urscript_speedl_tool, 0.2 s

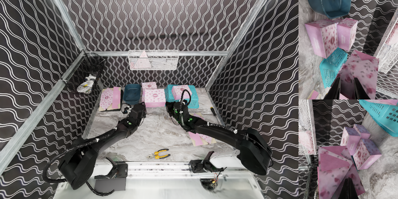R 128 587 442, -32 33 89, 29 93 -24, 0. L -42 594 434, 20 34 92, -10 -93 36, 24. Camera 799, 0 78 63, 100 0 0

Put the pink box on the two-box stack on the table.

speedl(in_tool([0.046, -0.050, 0.097, 0.00, -0.05, -0.02]), a=5) # right
rq_move(255) # right
speedl(in_tool([0.031, 0.066, 0.088, 0.00, 0.07, 0.00]), a=5) # left
rq_move(189) # left
